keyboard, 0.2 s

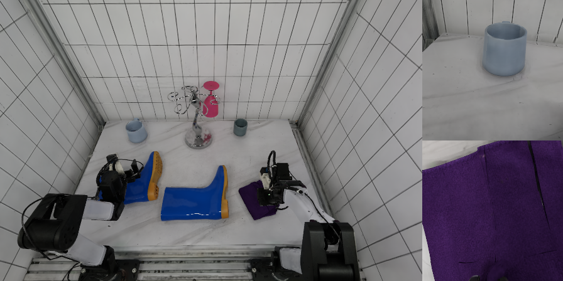R 210 833 376, -22 93 29, 97 18 15, 10. L -385 766 506, -19 23 95, 98 -4 21, 93. Camera 882, 0 77 64, 100 0 0

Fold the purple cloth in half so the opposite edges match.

R> d5 f2 w1 e3 j1 x10
